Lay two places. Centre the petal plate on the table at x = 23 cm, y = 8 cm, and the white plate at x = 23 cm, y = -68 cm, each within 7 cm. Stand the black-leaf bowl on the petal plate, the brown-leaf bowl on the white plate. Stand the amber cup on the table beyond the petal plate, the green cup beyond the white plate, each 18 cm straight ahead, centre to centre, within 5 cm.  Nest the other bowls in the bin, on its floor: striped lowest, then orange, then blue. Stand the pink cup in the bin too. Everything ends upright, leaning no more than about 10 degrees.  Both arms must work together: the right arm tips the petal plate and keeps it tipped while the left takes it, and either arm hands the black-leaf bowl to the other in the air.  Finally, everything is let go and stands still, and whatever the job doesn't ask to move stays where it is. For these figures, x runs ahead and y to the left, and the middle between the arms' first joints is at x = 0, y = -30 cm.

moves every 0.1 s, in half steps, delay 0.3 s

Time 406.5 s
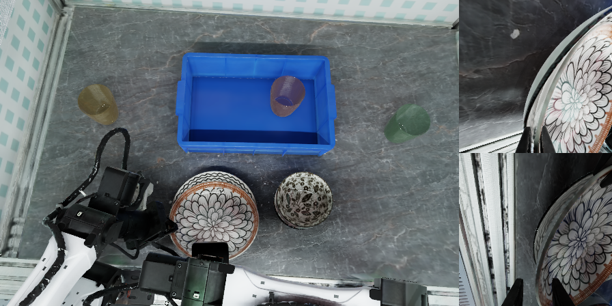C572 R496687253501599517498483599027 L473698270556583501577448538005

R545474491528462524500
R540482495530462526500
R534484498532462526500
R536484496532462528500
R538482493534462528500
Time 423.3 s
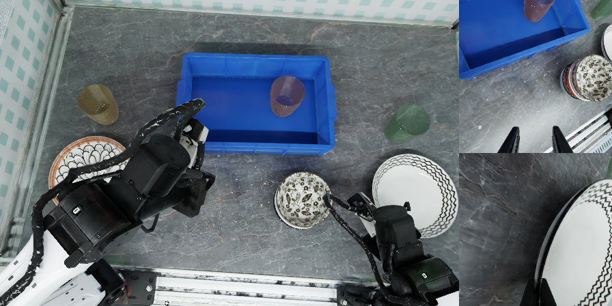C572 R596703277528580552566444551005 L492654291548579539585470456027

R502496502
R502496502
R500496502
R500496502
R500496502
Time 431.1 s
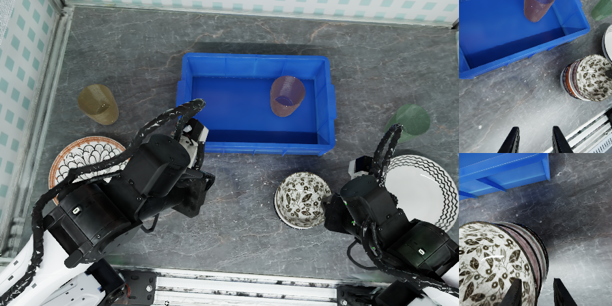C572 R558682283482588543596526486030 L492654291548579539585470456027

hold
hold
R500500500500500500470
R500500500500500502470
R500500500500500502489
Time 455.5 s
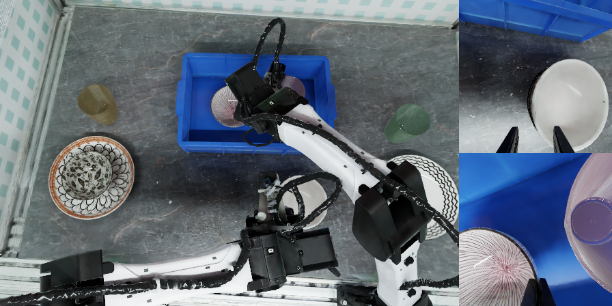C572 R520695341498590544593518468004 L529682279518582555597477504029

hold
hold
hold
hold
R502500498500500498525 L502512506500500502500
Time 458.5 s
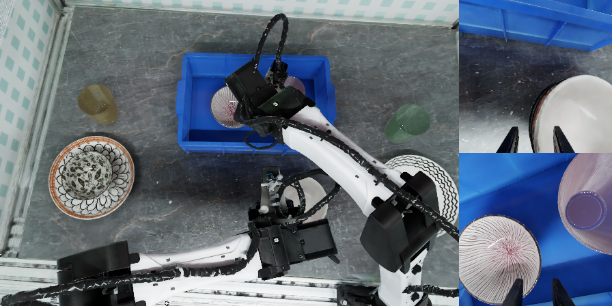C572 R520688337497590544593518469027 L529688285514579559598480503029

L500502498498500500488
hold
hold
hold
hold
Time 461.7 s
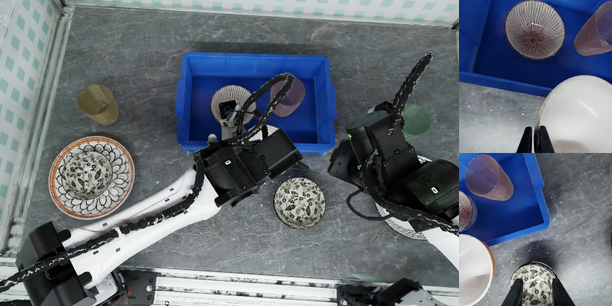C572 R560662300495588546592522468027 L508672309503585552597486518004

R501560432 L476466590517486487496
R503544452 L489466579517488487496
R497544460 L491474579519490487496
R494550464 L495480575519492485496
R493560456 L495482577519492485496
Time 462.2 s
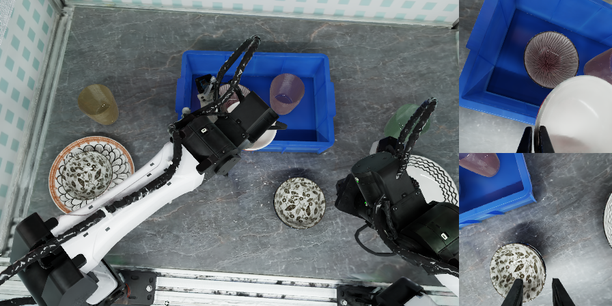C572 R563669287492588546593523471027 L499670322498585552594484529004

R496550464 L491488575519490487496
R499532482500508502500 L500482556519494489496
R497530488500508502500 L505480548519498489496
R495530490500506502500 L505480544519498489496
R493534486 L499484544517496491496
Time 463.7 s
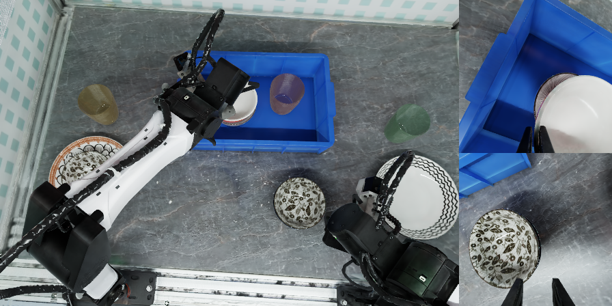C572 R559682275490588547592526471027 L491678337496585553590480539004

R504518498 L508472526516498493497
R504514498 L506472524516498495496
R502508500 L505476520514498495496
R500504500 L503478514512498497496
L499482508508498499496
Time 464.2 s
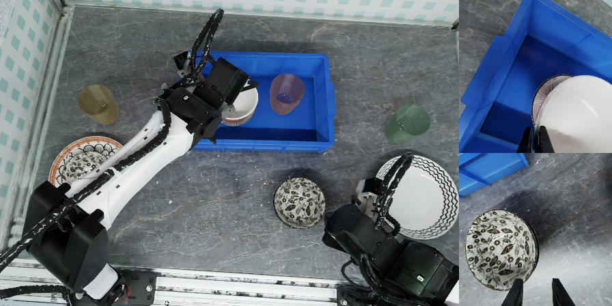C572 R559683274491588546592526470027 L492677339497584554590478538004

L496486502
L496490500
L496490498
L498492498
L498492498
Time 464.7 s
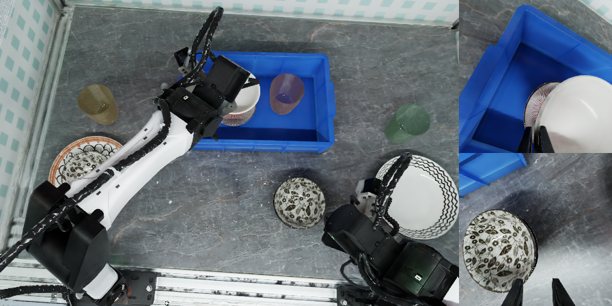C572 R559684275491588546592525469027 L492676341498581558589475537004

L500494498
hold
hold
hold
hold
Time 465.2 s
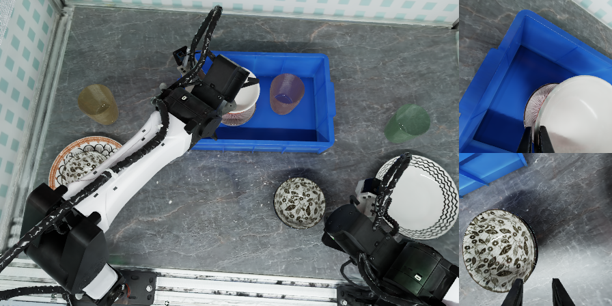C572 R559684274491588546592525469027 L492675341498581559589475537004

R498508506 L502514500
R497516512 L502526502
R497524518 L504536502
R493522521 L506540506
R492520523 L507540508
R488520523502496506500 L509544509
R489512517502496506500 L509536507
R487512515500496506500 L507538508
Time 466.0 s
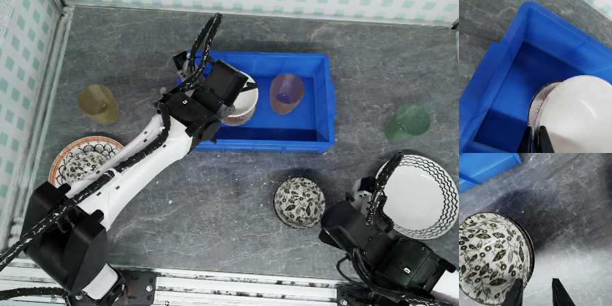C572 R560688276494589546592523468027 L492678340498581559589475537004

R487508513500494506500 L507540508
R489512513500496506500 L506544506
R491510509500496504500 L506540506
R489508509500496504500 L507538508
R489508509500496504500 L506542506
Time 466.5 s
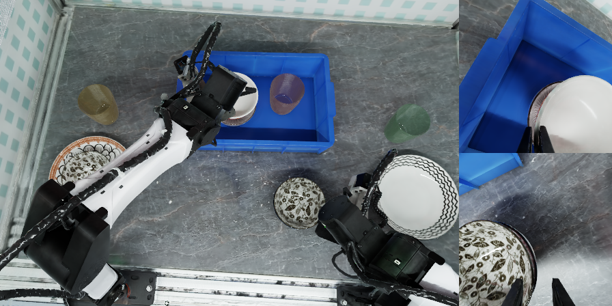C572 R559691279493588546592524468027 L492682341499580560589474537004

R491510509500496504500 L504546504
R493512511498496504500 L504550504
R493506509498496504500 L504542504
R492502507498496504500 L504536504
R490498503500494506500 L504530504
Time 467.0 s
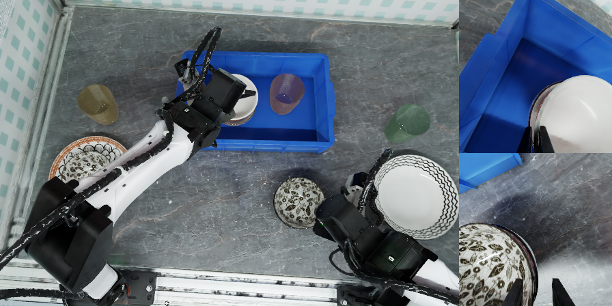C572 R559694280493588547592524468027 L492684341499580560589473537004

R492498501500496504500 L504530504
R494500500 L504530504
R494498500 L502530502
R494498500 L502526502
R496498500 L502516500
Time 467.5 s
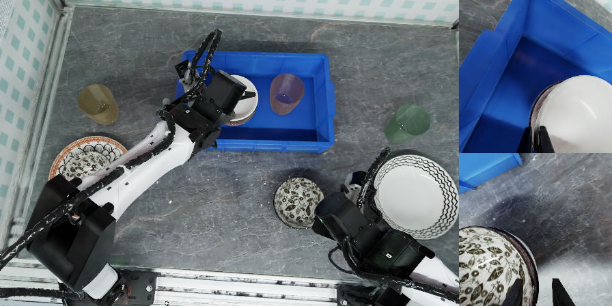C572 R558695281493588547592524468027 L492686341499580560589473537004

L502504500
hold
hold
R500498502500500502472
R500498502500500502472
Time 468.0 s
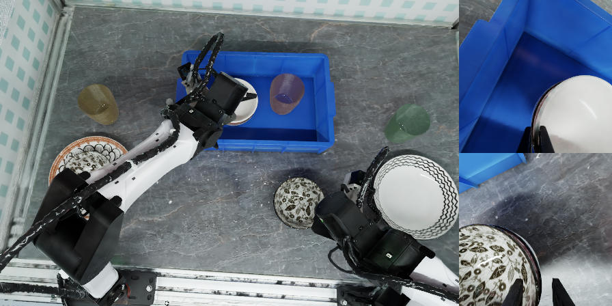C572 R558695281491588546592525469027 L492689341498581559589475537004

R500500500500500500490
hold
hold
hold
hold
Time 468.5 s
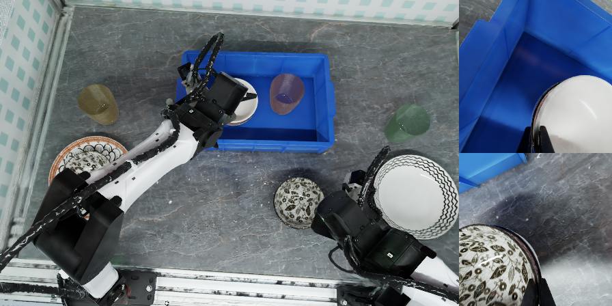C572 R558695281490588546592526470004 L492689341498581559589475537004

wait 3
R504472502 L500500500500500500524
R508444501 L500498500500500500524
R520420503 L501488488500500500518
R528400506 L500478474
R533404508 L500470468
R548424501 L507456451496502502500
R562444498498492500497 L514444441
R572454497498492500497 L518438437496504500500
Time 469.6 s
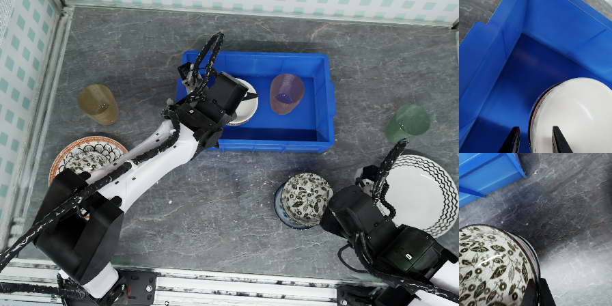C572 R561685282492588547591526468004 L493689341499580560589474537027

R572462497498488500497 L524438434
R566468501500484502497 L523440432496502500500
R565474506502480504497 L525444428494502500500
R563476508504478504497 L523454424492504501500
R561476512506476506497 L521462420492504501500
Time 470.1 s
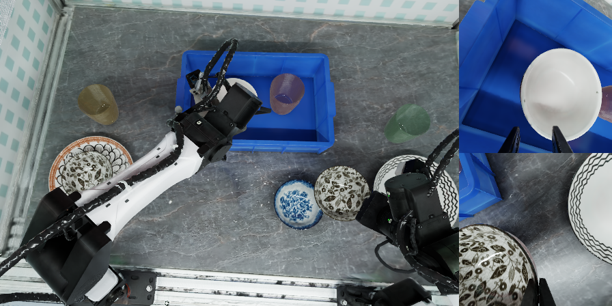C572 R578677282496589545589523461004 L499681332501581559590474535027

R559474514508474505497 L518468419492506501500
R557476518510474505497 L520480418492506501500
R556480522512474505497 L521490420492506501500
R556482524514474505497 L519498421492504501500
R556494526514474503497 L517508421492504501500
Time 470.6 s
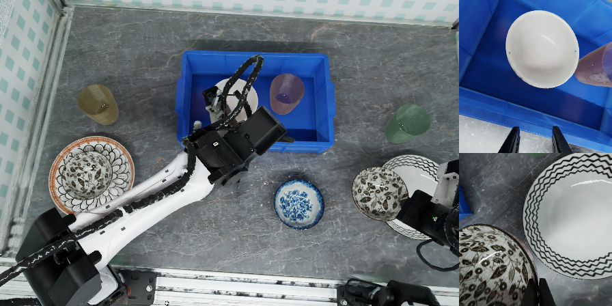C572 R597678281498591542588521458004 L507676318506583556591473530027

R558502532516476503497 L513516421492504503500
R559508536518478501497 L511524421490504503500
R559516536520480501497 L513530421490504505500
R557524536520482501497 L514532419492504505500
R549524535520484501497 L511534425492502505500
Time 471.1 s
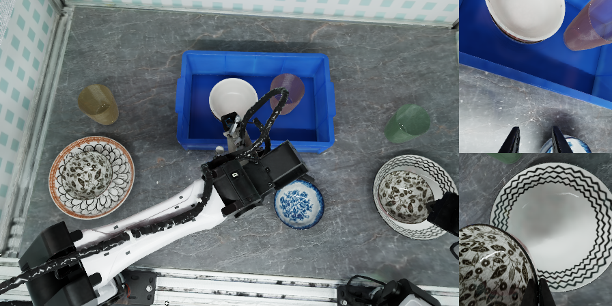C572 R613682281495592539589522460004 L516677304512584553592471525027

R532528530518484503497 L509540431492502507500
R520524527516486503497 L508540441492500507500
R512520525516488505497 L507540449494500506500
R506516524514490505497 L503540456495500508500
R502512522515492507497 L498536464495500508500
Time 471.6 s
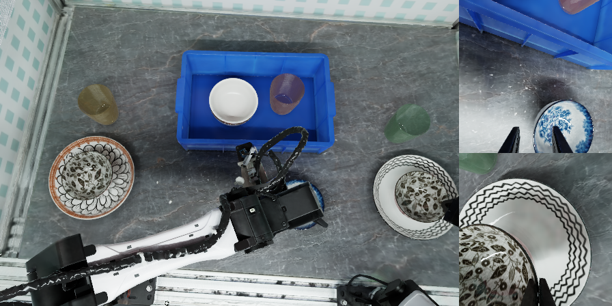C572 R625690283495591541591521464004 L524681290516585550593469522027

R495508520515492507497 L494530470495500510500
R493504519513494509497 L490528475497500510500
R489504517513494509497 L488526477497500510500
R489502517513494509497 L489524479497500510500
R489504515513494509497 L489526479497500510500
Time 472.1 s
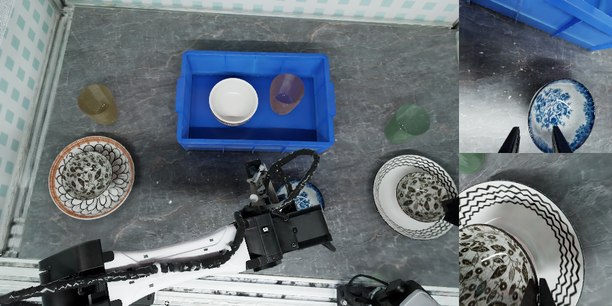C572 R628695284496591542592520466004 L528685283518586548593469521027

R489504515511494509497 L489526479497502510500
R487502515511494509497 L487524483497502512500
R487500515511494509497 L483522487497500512500
R487500511509496509497 L479520491499500512500
R487500511509496509497 L479518491499500512500
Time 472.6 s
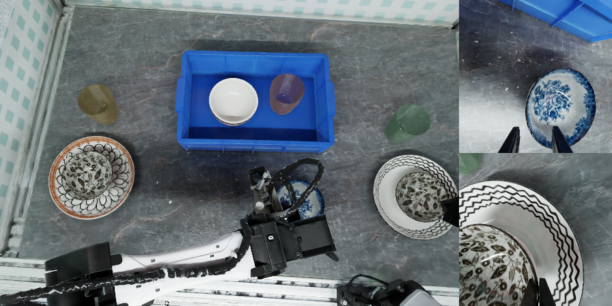C572 R629696284496590543592520467004 L530686280519586547592468521027

R485500509507496510497 L479514491499502512500
R485500509507496510497 L479516493499502512500
R486500507507496510497 L478516494499500512500
R488498507505496508497 L480514495499500510500
R492496505504498506497 L486510497499500508500
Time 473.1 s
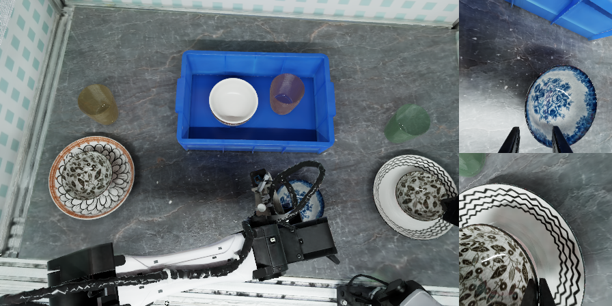C572 R628697285496589545592521468004 L530687279519586547593468521027

R494496502 L492504499
R498496502
hold
hold
hold
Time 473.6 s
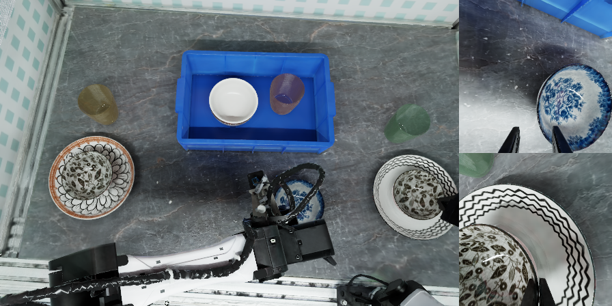C572 R627697286492588547592525470004 L527689279515587546594473521027

R500496498500500500525 L506510502
R500496498500500500525 L510522505
R501486492498500498518 L511532509500500496500
R505480486 L513536513
R507472481 L515530515
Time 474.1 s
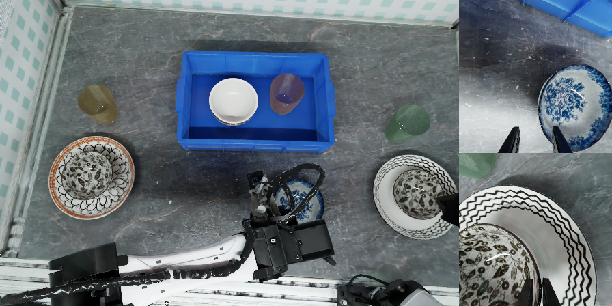C572 R627697286491587548592526470018 L527690278514588546594474521027

R509468483 L519522517500500494500
R505472484 L515518519
R501482488 L511512515
R501486488 L511512513
R501484488 L509514511
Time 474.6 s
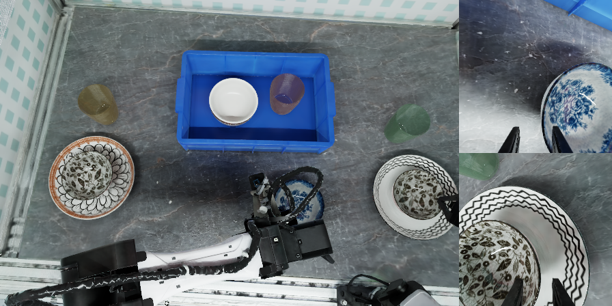C572 R627693284491587548591526469027 L528696279514588546594474521027

R505480488 L509518513
R505476490 L507518514
R503482492 L509514511
R502488494 L509508507
R502492494 L506504506
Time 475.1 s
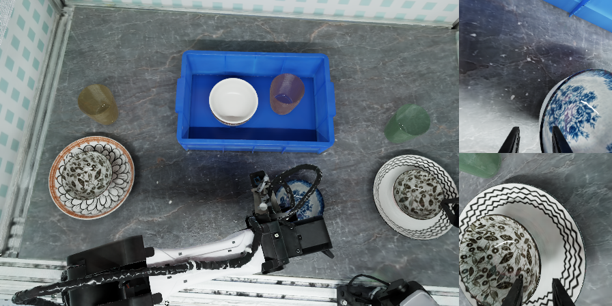C572 R627691283491587548591527469027 L529698281514587547594474522027

R504494496 L506502504
R504492496 L504502504
R504494498 L504504504
R504496498 L504502504
R504500498 L504502500
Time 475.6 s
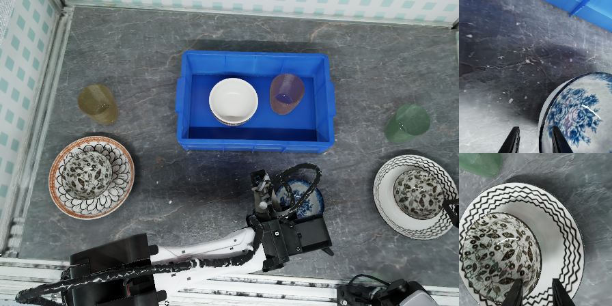C572 R627689282490587548592527470027 L530699282514587547594473521027

R504502496 L504502498
R504504496 L504502498
R504504498
R502502498
hold
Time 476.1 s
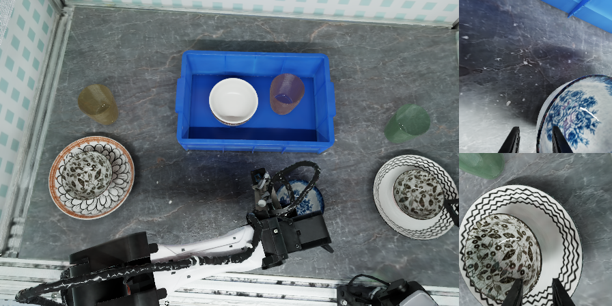C572 R627688282491587548592526470027 L530700283515587546594473521027

hold
L498500500500500500473
L500500500500500500473
L500498500500500500490
L498498500500500500496
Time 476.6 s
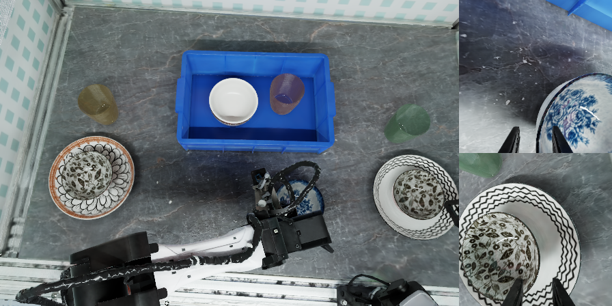C572 R628689282492588547592525470027 L530700282515588546594473521018

L498498500500500500495
L498500500500500500495
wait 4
L489476509
L479454517500496500495
L466430526500492502495
L460408533502490500495
L472394532504492494495
L484378535505492488495
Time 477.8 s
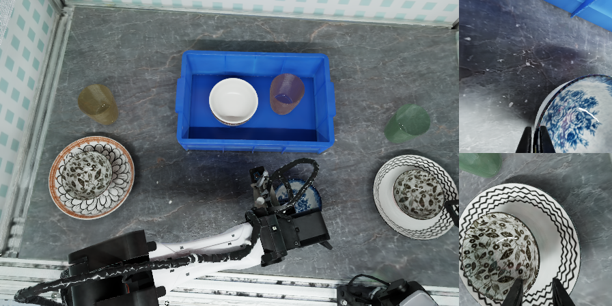C572 R628689282492588547592525470027 L528700284513589545594475522005

L485376539507492487495
L481380539505492490495
L473386544505492492495
L469390546505490492495
L469392546505490492495
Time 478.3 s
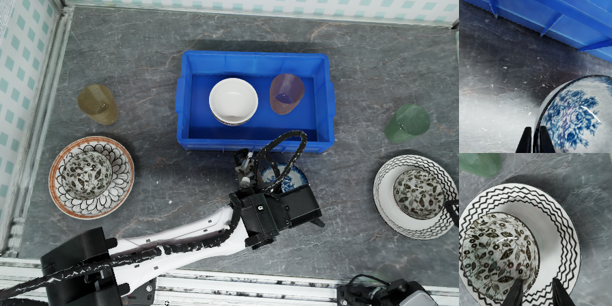C572 R628689282492588547592525470027 L519687290507589544593478528005

L468398554505490492495
L466404560507490491495
L466412564508490493495
R500488502 L467424570508488493495
R500474506 L473434576508488493495
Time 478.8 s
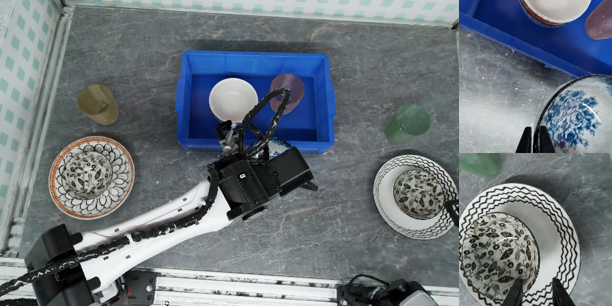C572 R628689282492588547592525470027 L512675300503590544591480536005

R499462508 L475450580508488493495
R499448510 L478470582506488496495
R495442508 L480482584506490496495
R490438507 L484484583506492496495
R486438505 L488488583508494493495
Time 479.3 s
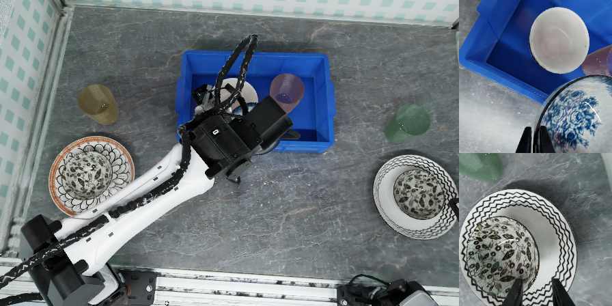C572 R629685282492588548592524470027 L503667314498589545587479545005

R486442503 L493488579509496491495
R486450501496500504500 L499488572511498491495
R486460499496500504500 L505484566513498491495
R488478497494500504500 L516474551515500489495
R488484497494500504500 L517472545515500489495
